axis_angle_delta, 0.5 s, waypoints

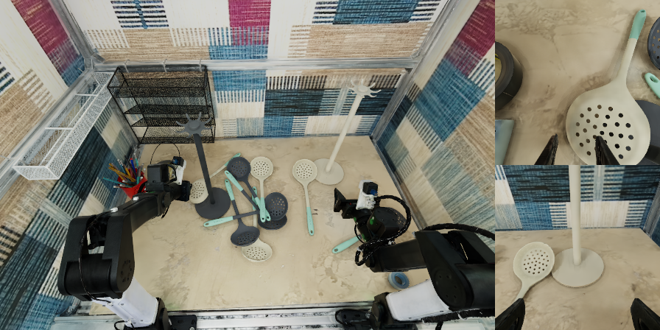R 367 -304 119, 99 2 -16, 1 -100 -3, 92. L 440 284 78, 69 -20 -70, -23 -97 5, 33. Camera -47 57 795, 63 -1 -78, -3 -100 -1

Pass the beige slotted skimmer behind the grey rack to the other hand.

left position: 7.2 -6.5 0.5; rotation: -0.18 0.62 -0.77 32.6; gripper: 3.2
